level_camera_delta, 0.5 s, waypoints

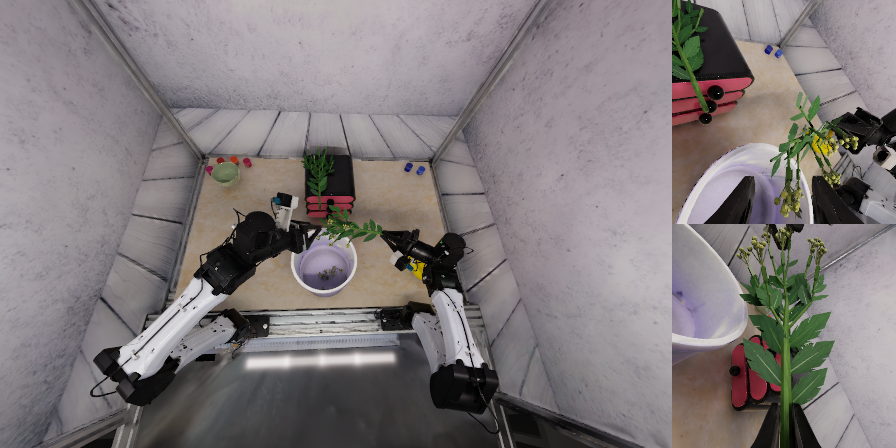R 196 648 254, -88 7 46, 20 -84 51, 7. L -33 580 245, 72 43 54, 68 -59 -44, 40. Camera 900, 6 91 41, 100 -6 0

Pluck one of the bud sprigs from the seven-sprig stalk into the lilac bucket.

R500500500500500500493 L512504505501501499501
